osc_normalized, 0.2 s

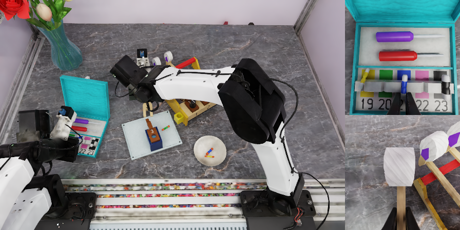R 369 74 76, 67 6 -74, 9 -100 -1, 10. L 179 298 27, 48 -9 -87, -20 -98 0, 6. Camera -120 2 709, 51 -2 -86, -1 -100 1

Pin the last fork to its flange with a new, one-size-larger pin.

[0.000, 0.000, 0.000, 0.000, 0.000, 0.000, 1.00, -0.041, -0.002, 0.055, 0.006, 0.041, -0.007, 1.00]
